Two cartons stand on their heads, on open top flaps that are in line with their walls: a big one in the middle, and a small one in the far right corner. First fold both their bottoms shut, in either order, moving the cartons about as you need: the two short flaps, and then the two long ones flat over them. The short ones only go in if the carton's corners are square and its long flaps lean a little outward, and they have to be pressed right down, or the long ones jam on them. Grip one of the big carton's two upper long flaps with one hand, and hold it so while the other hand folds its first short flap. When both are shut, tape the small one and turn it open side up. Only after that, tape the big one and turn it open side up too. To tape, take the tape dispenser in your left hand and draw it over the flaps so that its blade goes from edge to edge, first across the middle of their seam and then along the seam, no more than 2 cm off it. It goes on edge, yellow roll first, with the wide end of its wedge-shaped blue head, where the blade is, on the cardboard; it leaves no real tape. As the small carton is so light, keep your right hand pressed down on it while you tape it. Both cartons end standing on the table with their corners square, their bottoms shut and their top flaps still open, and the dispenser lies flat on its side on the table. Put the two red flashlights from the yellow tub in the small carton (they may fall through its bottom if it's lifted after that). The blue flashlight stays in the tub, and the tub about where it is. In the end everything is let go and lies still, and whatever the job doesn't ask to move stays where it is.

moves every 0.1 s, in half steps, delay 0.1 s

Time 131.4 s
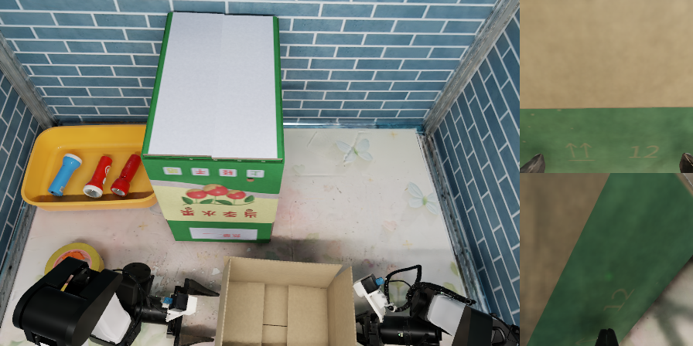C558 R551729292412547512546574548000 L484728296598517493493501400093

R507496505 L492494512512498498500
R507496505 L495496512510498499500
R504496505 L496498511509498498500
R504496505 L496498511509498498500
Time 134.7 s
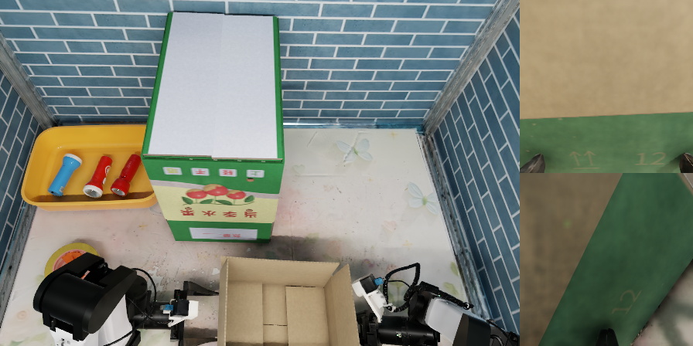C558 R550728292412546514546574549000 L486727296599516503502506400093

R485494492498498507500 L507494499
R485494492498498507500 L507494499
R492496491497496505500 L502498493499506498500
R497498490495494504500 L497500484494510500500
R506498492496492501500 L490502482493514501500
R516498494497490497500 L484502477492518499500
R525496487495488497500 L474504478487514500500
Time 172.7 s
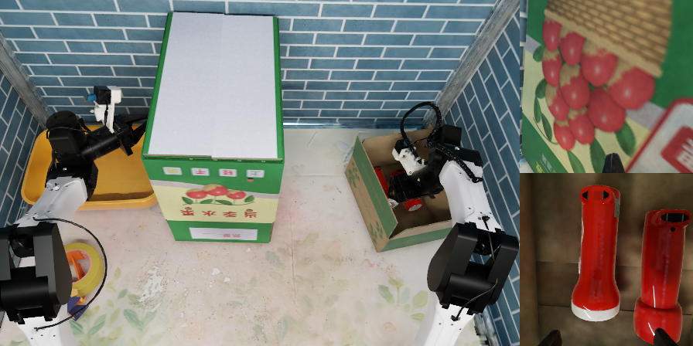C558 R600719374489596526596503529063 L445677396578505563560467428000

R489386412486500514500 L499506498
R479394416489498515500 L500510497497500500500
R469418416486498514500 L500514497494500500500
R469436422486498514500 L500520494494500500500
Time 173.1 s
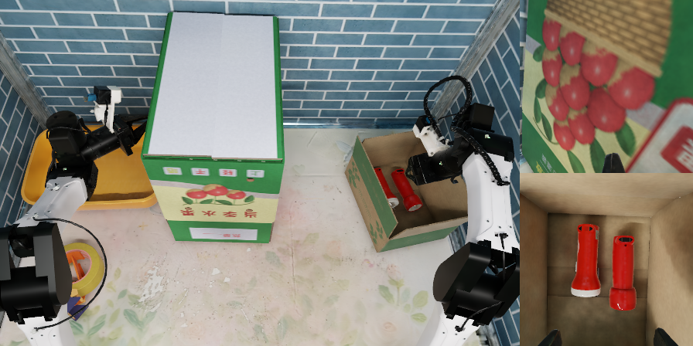C558 R604695376493591541596495528063 L445677396578505563560467428000

R470464424480498514500 L500520494494500500500
R473486424476498515500 L500520494494500500500
R473512424470498517500 L500518494494500500500
R473530421466498518500 L500518494494500500500
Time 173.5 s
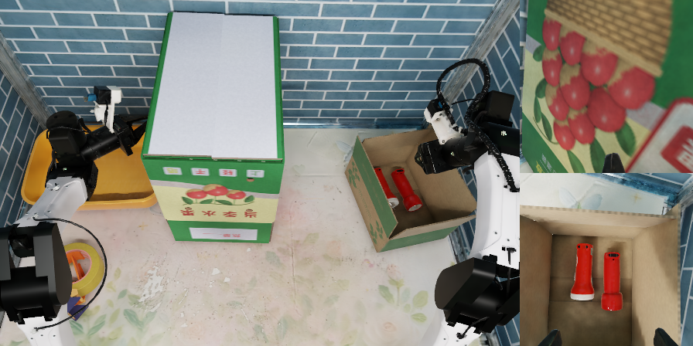C558 R604681377496586551596488527063 L445678396578505563560466428000

R472540419463498518500 L499516496
R472542419461498519500 L500510497
R472542419463498518500
R473540421463498518500
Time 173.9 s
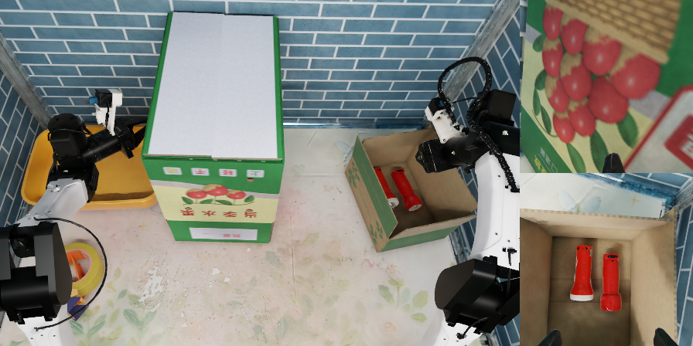C558 R604681377496586551596489527063 L445680395578506563560465428000

R473540424464498517500
R476540431466498515500
R482538442469498513500
R487530451474500509500
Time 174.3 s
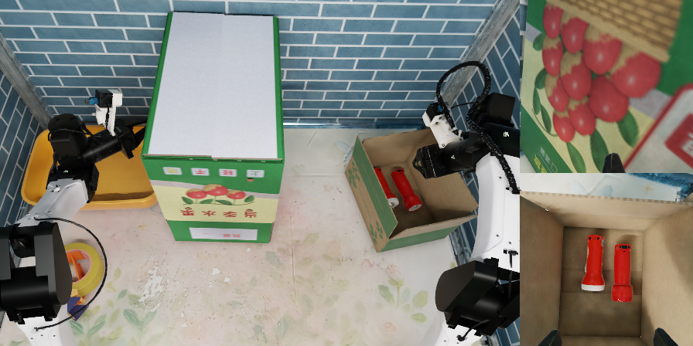C558 R601683372491589545596496529063 L445680395578506563560465428000

R491524461480500507500
R491520471484500506500
R493514480488500502500
R498508488493500501500
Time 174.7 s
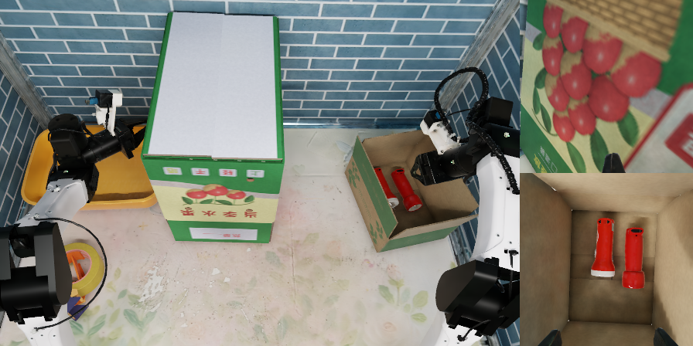C558 R600685368488592538596500529063 L445680395578506563560464429000

R499504496
hold
R503500503
R502500506
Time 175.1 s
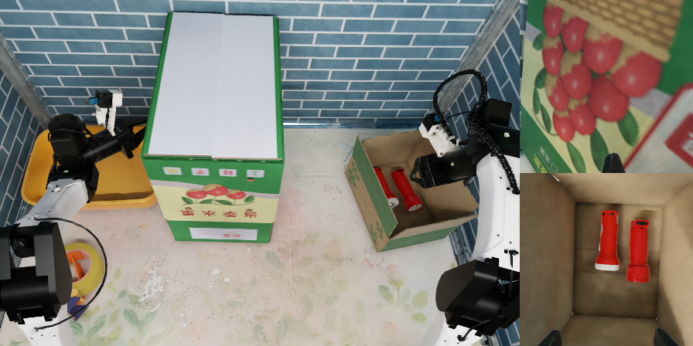C558 R600686367488593536596502529063 L445680395578506563560464429000

R502500506
R502500506
R502500506
R504500505
R504500505
R504502505
R503502503
R503502503
R501502504
R479500541515496508500
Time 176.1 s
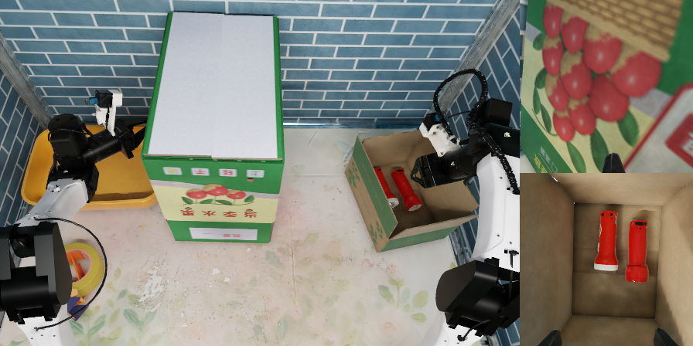C558 R600685367488592536596501529063 L445680395578506563560465429000

R456498576527492517500
R420500606538484533506
R383506622541476546506
R354500622545468556507
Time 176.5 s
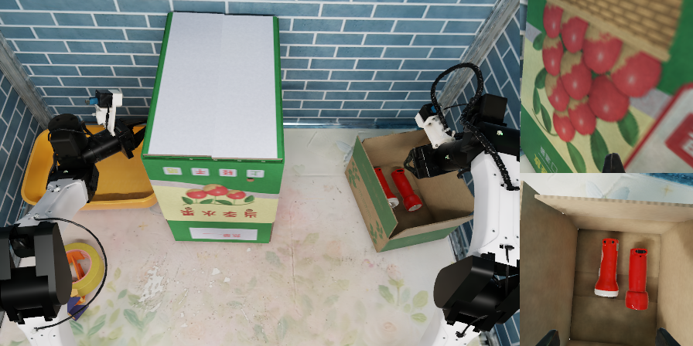C558 R595685377481587547594502533067 L445680395578506563560465429000

R345490617546464561505
R340476605548460564507
R341464597550456565505
R344462576548450564507
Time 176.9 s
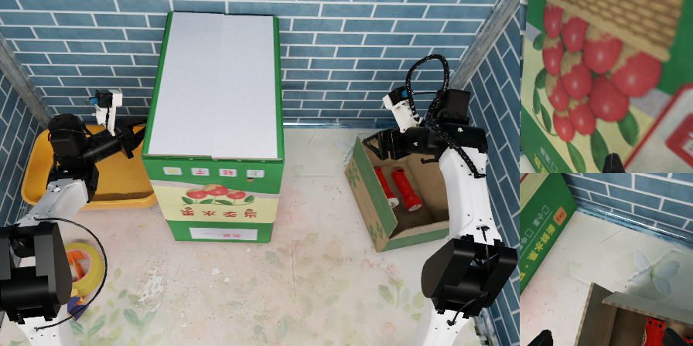C558 R574686394453567557585516550075 L445680395578506563560465429000

R348464562547446562505
R355468535542440559508
R359470516542436556506
R369474490540430550508
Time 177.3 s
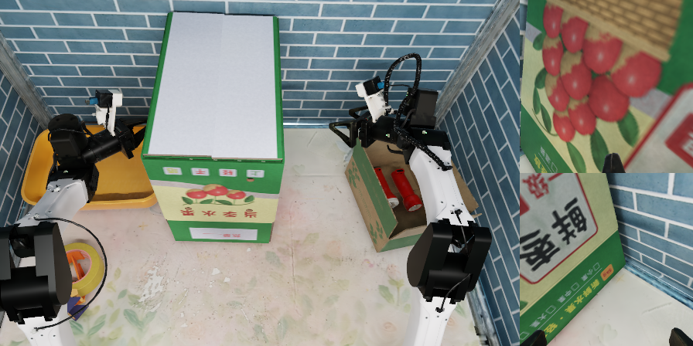C558 R550685406422534552561524576086 L445680395578506563560465429000

R376474471540426545505
R394470451541426536505
R407462439543426529500
R426460434539434522500
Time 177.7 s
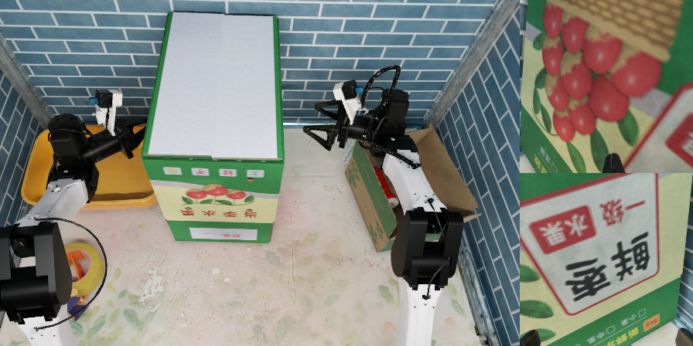C558 R535685404406512531533519592092 L445680395578506563560465429000

R440462435536442515500
R456478448525456508500
R465494461515468506500
R479504475505480503500
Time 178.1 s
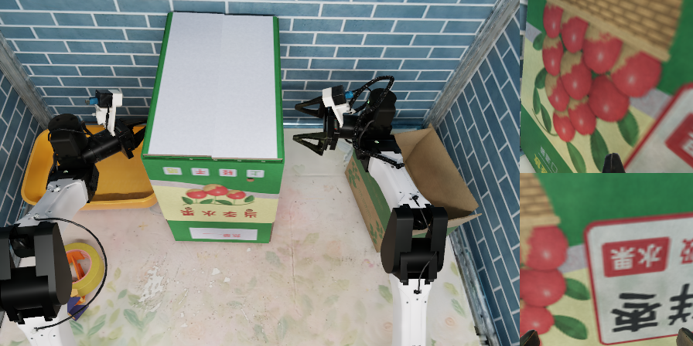C558 R526680397400501508508503600093 L445680395578506563560465429000

R487508485498488501500
R493506488496492501500
R494506490496494501500
R494506492494496500500
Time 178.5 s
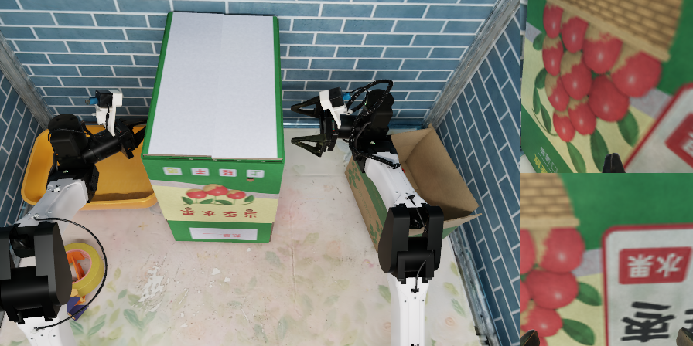C558 R525680396400500503503500600093 L445680395578506563560465429000

R494510492494496500500
R495512494492496499500
R493510495493496501500
R495510497494498500500
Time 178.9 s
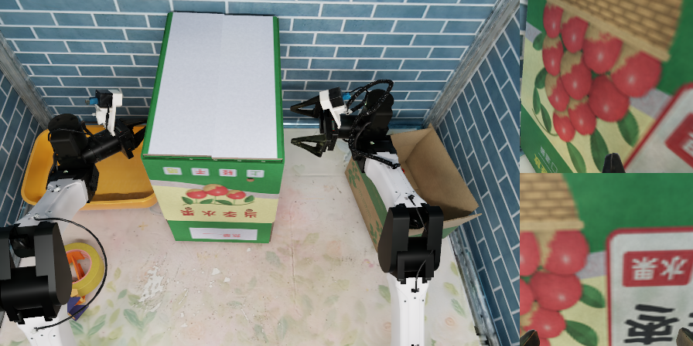C558 R525680395400500502502501600093 L445680395578506563560465429000

R497508500
R500506500
R501504502
hold
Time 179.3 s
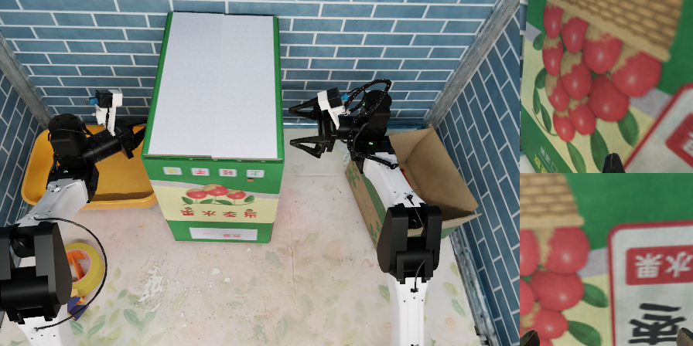C558 R524681394400500501501503600093 L445680395578506563560465429000

hold
hold
hold
hold
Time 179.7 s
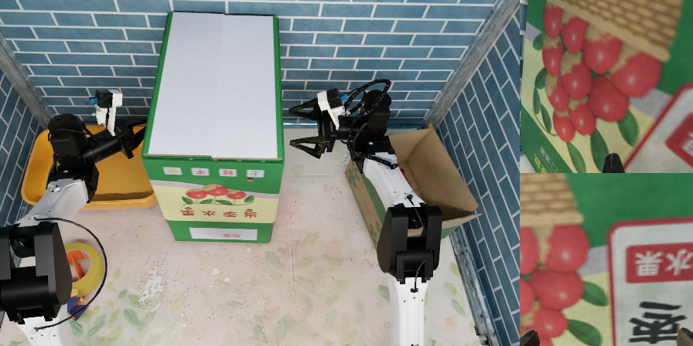C558 R524681394400500501501503600093 L445680395578506563560465429000

hold
R495500504497502500500 L504496502
R491500508494504500500 L507494502499498498500
R474500509494504500500 L524488498499500498500
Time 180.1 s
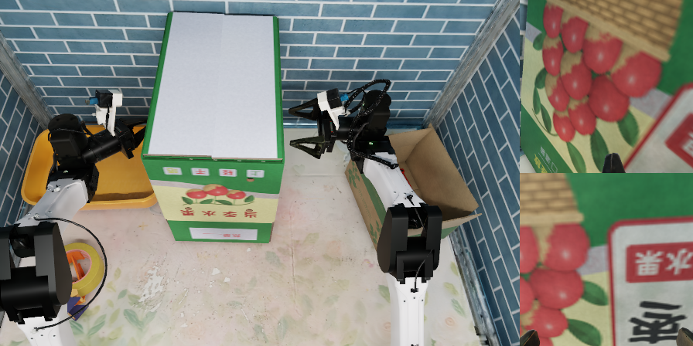C558 R524681394400500501501504600093 L445680395578506563560465429000

R458498512492504499500 L540480492500504497500
R440492503497500500500 L565476475500516497500
R431484492500496500500 L579472457500526497500
R431482482500492500500 L585468449503532497500
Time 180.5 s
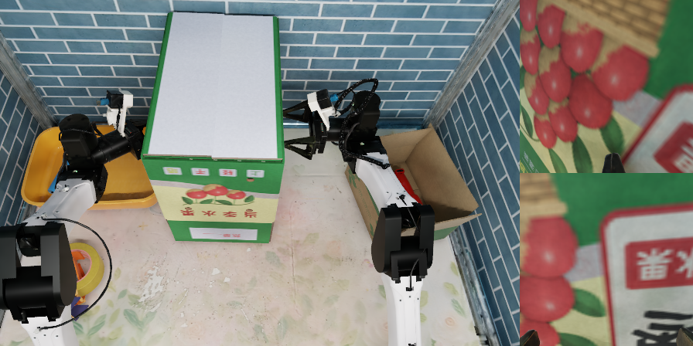C558 R518683395400501500500507600093 L452681395579507561559464427000

R425482476500490500500 L599466441505540496500
R413480471503488500500 L614460433507546496500
R402476464503486500500 L627454425509552495500
R397472461503484500500 L632448421510554497500
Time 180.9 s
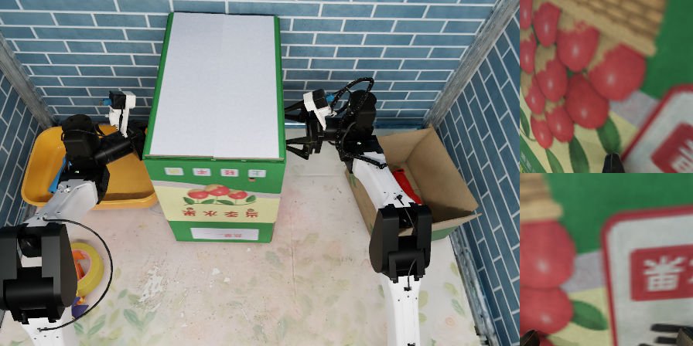C558 R517683395400501499499507600093 L452681394579507560558463428000

R393466459503482500500 L637442414510556497500
R392450455503482500500 L640432412506556495500
R391434451501482502500 L641420410502558496500
R391412448507482502500 L641400410503558495500
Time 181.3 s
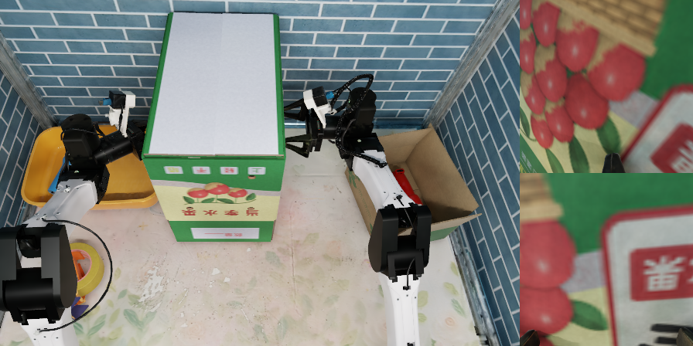C558 R517682395400501499499509600093 L452680394579508561559462428000

R391392445513482503500 L641380413509558495500
R394382430522484505500 L635382400513558494500
R398390413528484505500 L630394384513556494500
R406412378525486505500 L620410350516556494500
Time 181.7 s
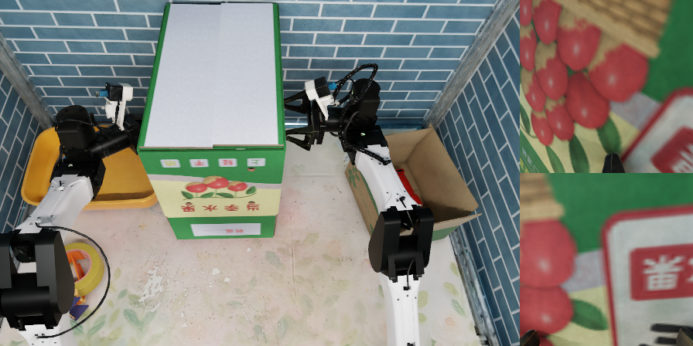C558 R517676395400501500500508600093 L452673393579509560559461429000

R411410350525486505500 L609424325520554496500
R416406328528488505500 L601436309520554496500
R422400323532486507500 L592442308522554498500
R428404323534486506500 L584450307519554497500
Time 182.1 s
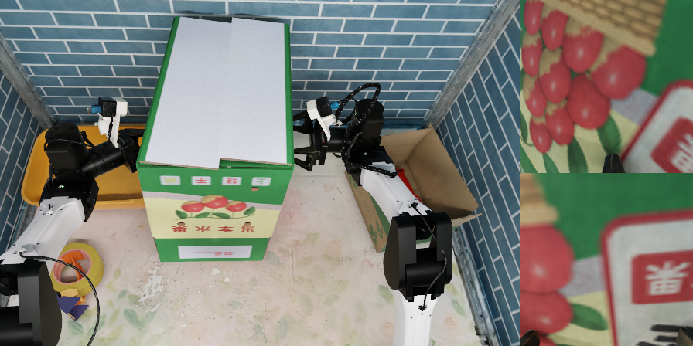C558 R518678381400502502503514599093 L453670377579508561559461429000

R433412327532486507500 L579462308516556497500
R438420330531486506500 L574474308510556497500
R445428332529488507500 L569480309506556495500
R448430335528488505500 L565484307503556495500
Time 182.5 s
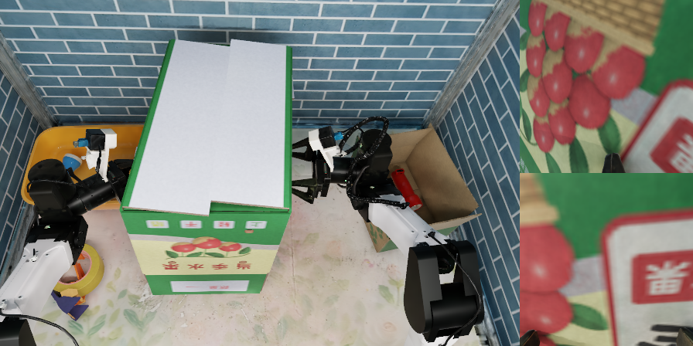C558 R517676360400503504505513599093 L452669357579508561559462429000

R452436340526488507500 L563488307500556494500
R457438343526488507500 L559488309499556493500
R463444346526488507500 L557490309499556493500
R466448354526488507500 L554488319503554495500
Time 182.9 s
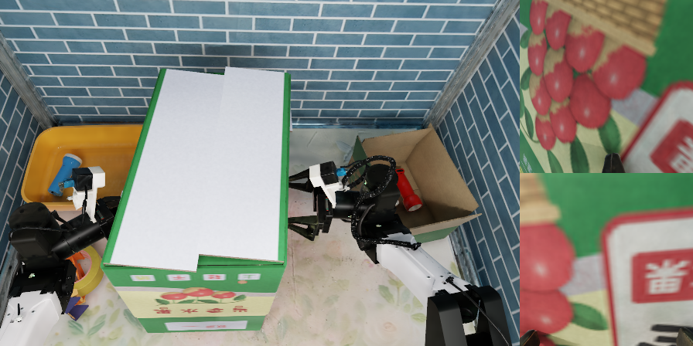C558 R516675337400504506506512599093 L451670334579508561559461429000

R470452358526488507500 L548486327506552495500
R473462387528488508500 L550494357510552497500
R475474408529486510500 L550504382512552498500
R476494440525486508500 L551516411513550500500
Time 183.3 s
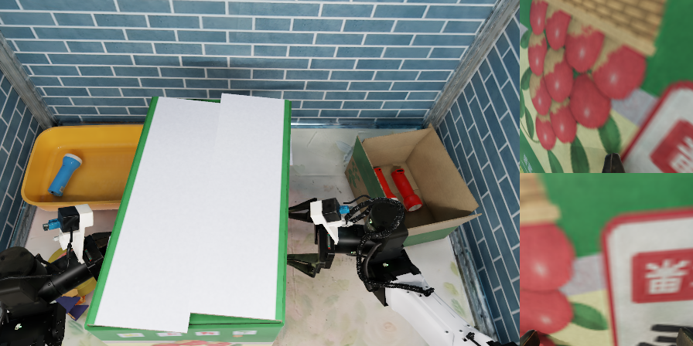C558 R515675322400503506506509599093 L451670319579506561559464428000

R474506454522486508500 L550518422514548501500
R474504459522486508500 L549520430513548500500
R475502464522484508500 L548520439512548498500
R477500467519486507500 L545520444509544498500
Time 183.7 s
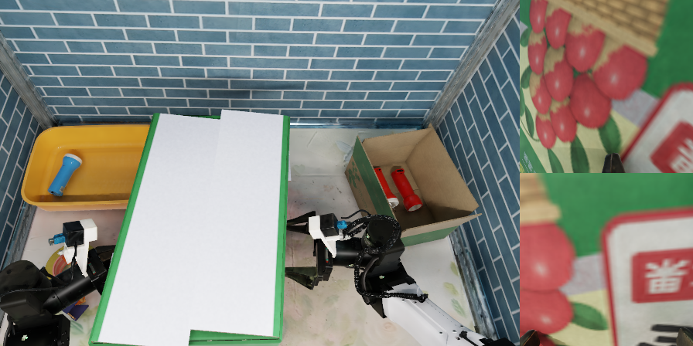C558 R515682320400504506507509599093 L451677318579506561559463428000

R479500468518486506500 L543520451506542498500
R486500470512488505500 L533512459506534498500
R491506474505488503500 L524512469503526497500
R497506471501488502500 L516516476497520497500
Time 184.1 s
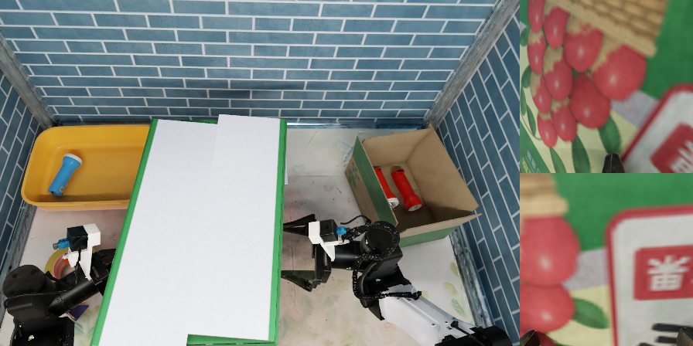C558 R515684320400502507507503600093 L451681318579505561558465427000

R502506472497486500500 L507520481492514496500
R507496474497486500500 L498510488492510496500
R509486479498488501500 L490498498494506500500
R510480487501490502500 L488490502498502501500
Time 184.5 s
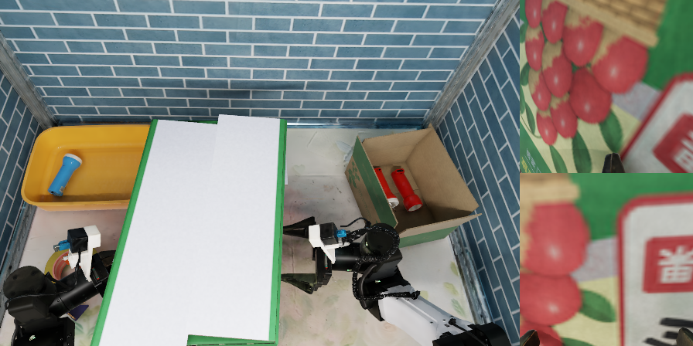C558 R515685318400502504504504600093 L451682317580506560557464426000

R512472495505494503500 L484478508504498502500
R510472499505498503500 L485476510507498502500
R511472504507500502500 L486478509
R508472504508500504500 L490482506
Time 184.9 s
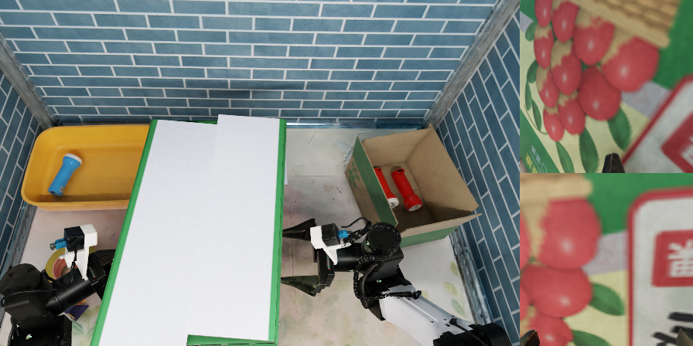C558 R516685317400502501501506600093 L448682318579507561559463428000

R507472502508500504500 L494482505
R504470502508500504500 L497482503
R504472502508500504500 L498480501506502500500
R504472502508500504500 L498480501506502500500
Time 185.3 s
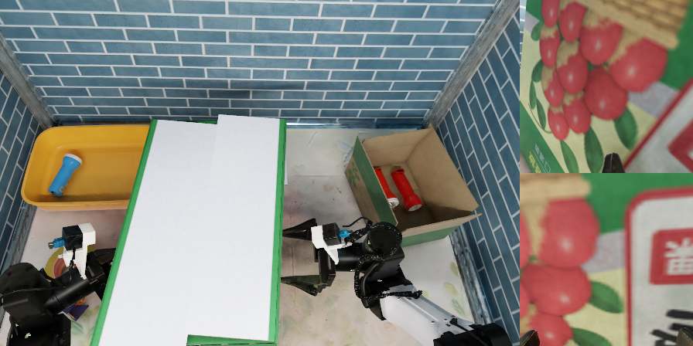C558 R517685317400502501501506600093 L448683318579507561559462428000

R504472502508500504500 L498480501506502500500
R504474502508500504500 L498482501
R503478500507500502500 L498488501
R502486499 L500494500
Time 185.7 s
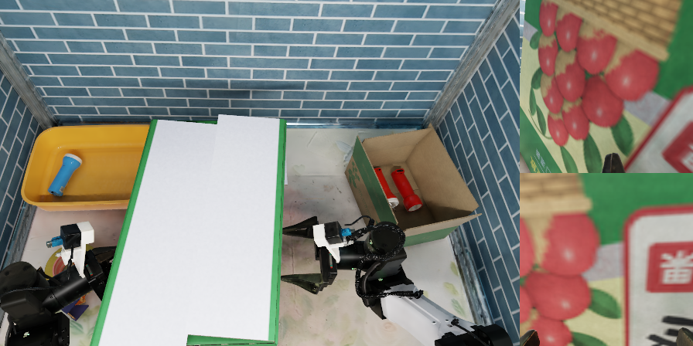C558 R517683317400501501501504600093 L448680319579506561559465427000

R500494500
hold
R498504501
R498504501
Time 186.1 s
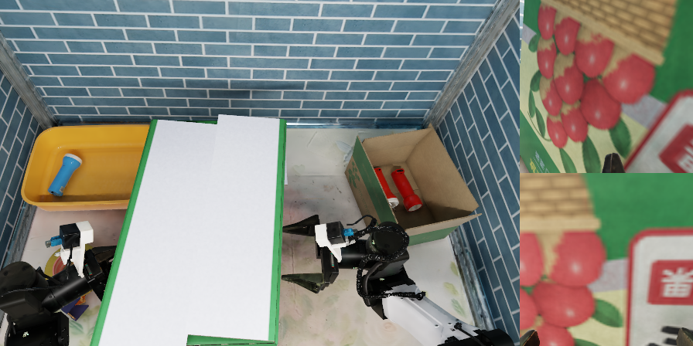C558 R517681317400500500500502600093 L448680319579505561558465427000

R500504500
hold
hold
hold
